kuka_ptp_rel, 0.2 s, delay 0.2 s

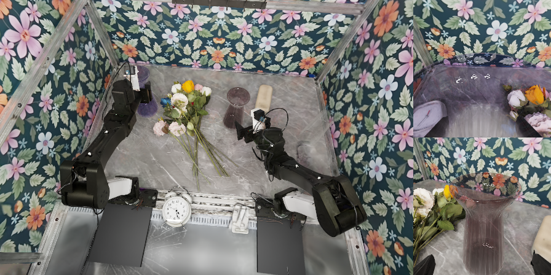R joints 28 66 17 39 -1 1, 318 -142 177, 87 46 -19, 46 -89 0, 94. L joints 0 68 44 6 -3 -2, 403 304 252, 95 4 -31, 4 -100 0, 67. Camera -183 -6 946, 46 3 -89, 8 -100 1

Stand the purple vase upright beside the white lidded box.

L: PTP_REL {A1 2.53, A2 2.59, A3 -0.27, A4 2.63, A5 0.28, A6 0.10}
L: GRIP(26.4)
